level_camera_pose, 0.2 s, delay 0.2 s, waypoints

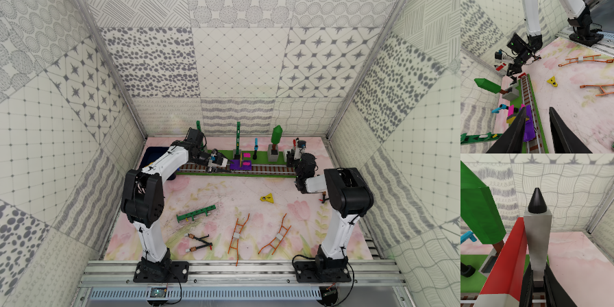R 328 756 651, 2 21 98, 100 -2 -2, 16. L -3 663 485, 93 37 -8, -27 49 -83, 35. Camera 878, 0 76 64, 100 0 0
R582689413502521598600498498016 L499666371593537492473549417035

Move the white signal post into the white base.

R583686414502517599600499498000 L499666371593537492474550417036
